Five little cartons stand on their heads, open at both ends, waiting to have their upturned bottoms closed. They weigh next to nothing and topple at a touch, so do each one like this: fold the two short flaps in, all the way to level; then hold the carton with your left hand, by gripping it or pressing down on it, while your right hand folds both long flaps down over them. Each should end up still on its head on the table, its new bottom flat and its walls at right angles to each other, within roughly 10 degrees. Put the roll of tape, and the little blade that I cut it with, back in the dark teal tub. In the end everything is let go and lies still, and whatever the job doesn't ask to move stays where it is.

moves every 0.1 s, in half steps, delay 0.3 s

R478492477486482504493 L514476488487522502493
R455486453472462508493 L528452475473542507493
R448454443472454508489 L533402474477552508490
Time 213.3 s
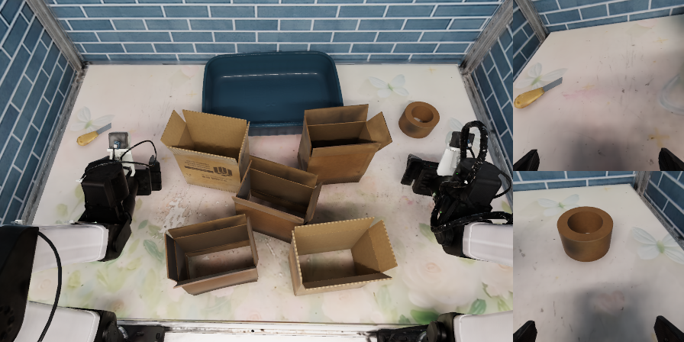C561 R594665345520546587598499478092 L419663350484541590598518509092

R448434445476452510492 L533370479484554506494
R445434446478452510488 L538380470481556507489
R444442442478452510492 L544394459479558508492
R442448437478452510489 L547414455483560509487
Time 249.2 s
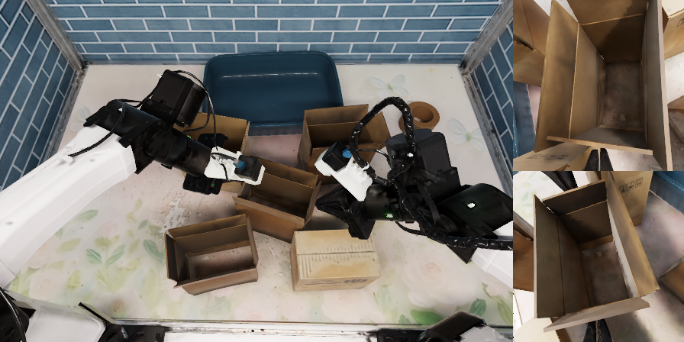C561 R520639308429565526551522583000 L487639322562578506471529409000

R470498524506508502500 L525502499500494500500
R479496523506508502500 L519502499500494500500
R485500521504506499500 L516508503498492501500
R489502517502506499500 L511512505498492501500
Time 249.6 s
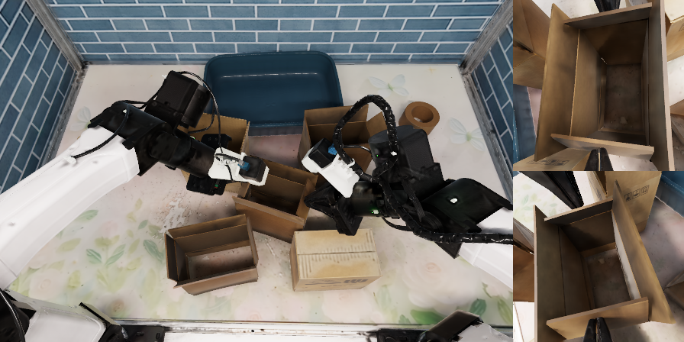C561 R515639309429565526551522583000 L489639321562578506471529409000

R489504516 L511516503497494503500
R492504512502506499500 L510512503498494501500
R492506512 L508514502498496501500
R490510512502504499500 L508514502498496501500
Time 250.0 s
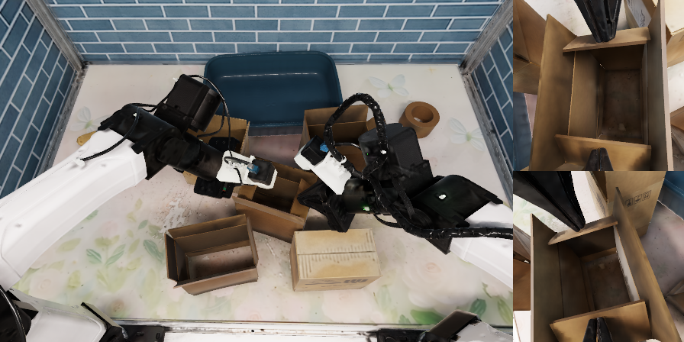C561 R513640311429566526551522583000 L492640320561579505471528408000

R493510510 L505514504
R495510509501504498500 L503514503497496503500
R496510507 L501512502497496503500
R498508508 L501510502
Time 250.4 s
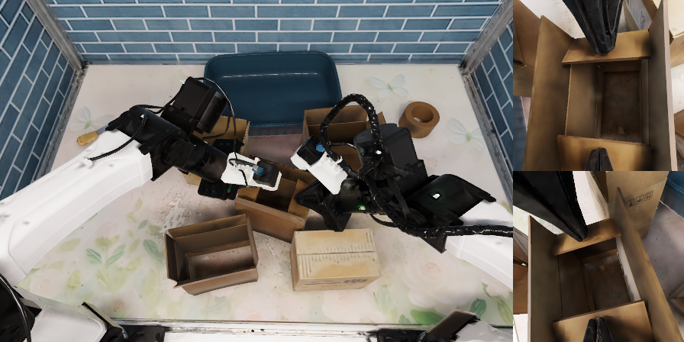C561 R512641311429566526551522583000 L493641320561579504471527408000

R498508508 L499506504
R500508506 L499504504
R500506506 L499504504
R500506506 L499504504
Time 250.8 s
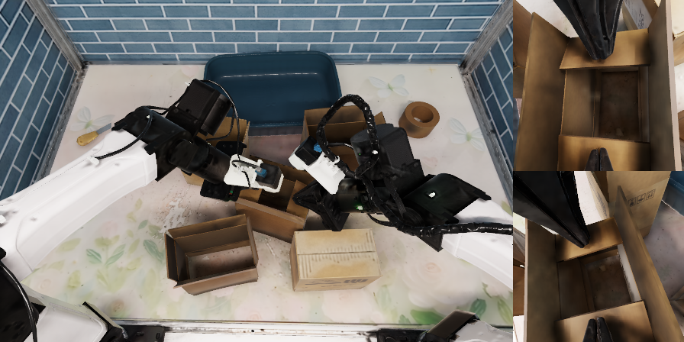C561 R511642311429566526551522583000 L493643319560580503470526408000

R500508506 L499502504
R501508504 L499502504
R501508502
R502508501
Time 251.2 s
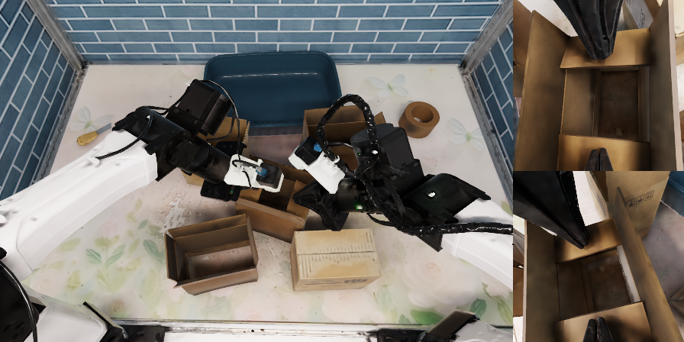C561 R511641312429566526551522583000 L493643319559580503471525408000

R502508499
R501508496
R501506496
R501504496
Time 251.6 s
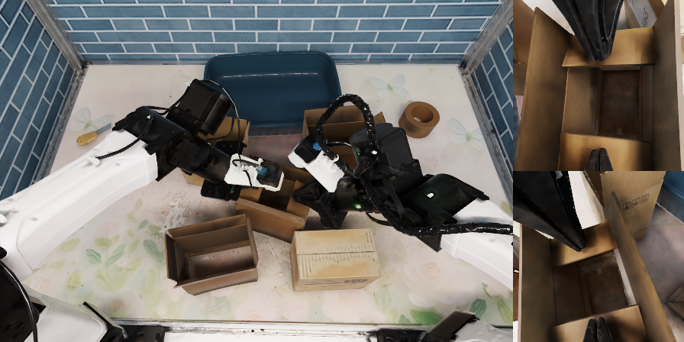C561 R511641313430565528553521582000 L493643320559580504472525407000

hold
hold
hold
hold
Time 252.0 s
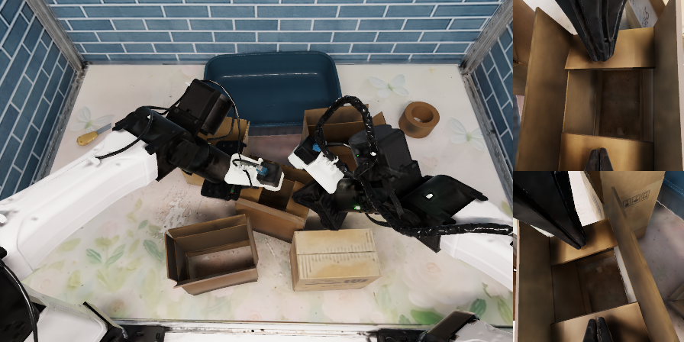C561 R511642312430566528553521582000 L493643320559580504472525407000

R500508500497500497500 L500504500
R500512500495500496500 L500506500498500499500
R500512500 L500508500
R501506498 L501506498
L499506496
L499504496
L499504496
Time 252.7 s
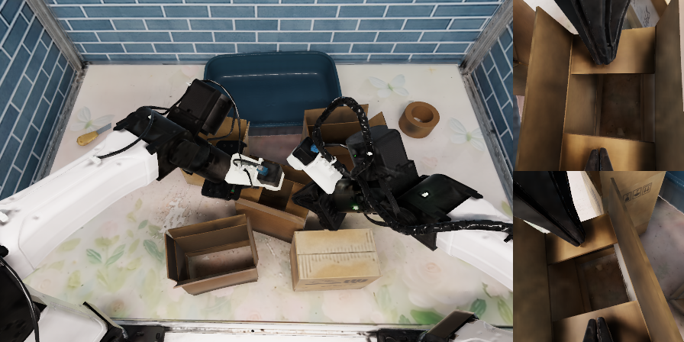C561 R511644313431567527553522582000 L494643320559580504472526408000

L499504496
L499504496
L499504496
hold
R499496502
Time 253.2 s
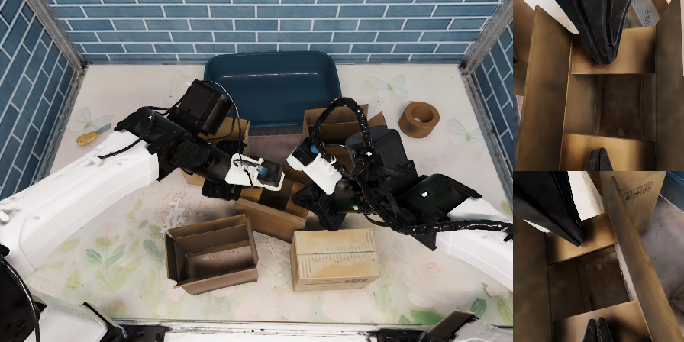C561 R511644312431568526553522582000 L493644320559580504472525407000

R499496502
R499496502
R497494503
R499494504
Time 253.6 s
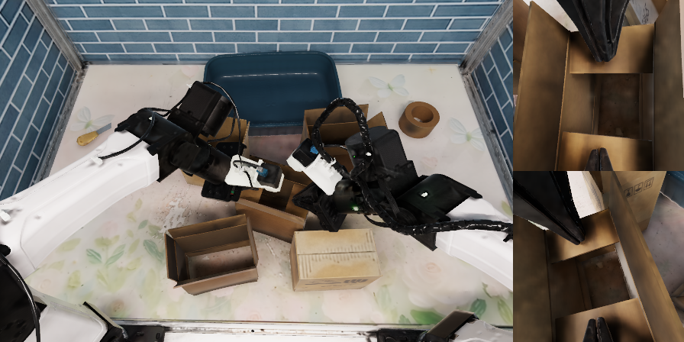C561 R511644312432568526553522582000 L493644320559580503472525407000

R499496504
R499496504
R499494502
R499496504
R499496502
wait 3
R505460491513496506500 L490460484506502495500
R512420481526494510500 L479422467513502491500
R516414482532488505500 L474412463506504495514
R516426488530484498500 L472416467496506501508
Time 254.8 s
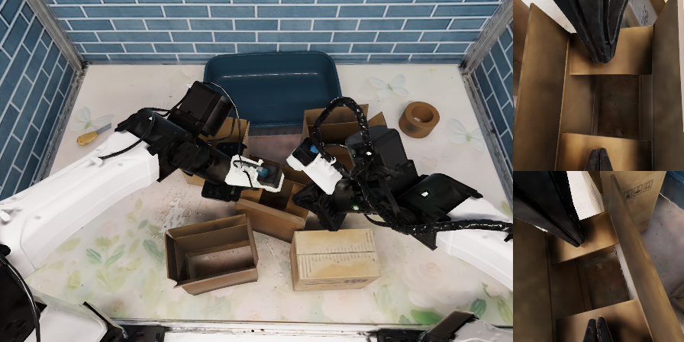C561 R511644312431568526553522582000 L493644320559580503472525407000

R515458498522480488500 L476440476483506507508
R518482497516478482500 L474458482478506512500
R518492503517480484500 L473476486477506514508
R514494508519480487500 L478482489480506511506
